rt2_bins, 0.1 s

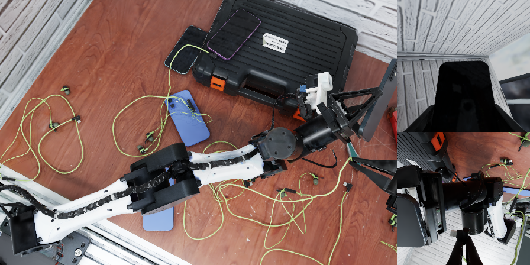R 372 -213 231, 21 82 -53, -94 1 -34, 7. L 495 -205 241, 63 -53 56, -26 54 80, 72. Camera 149 1 758, 28 12 -95, 42 -91 1

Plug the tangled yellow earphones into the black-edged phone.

0 128 128 128 128 128 128 255 128 128 129 128 128 128 172
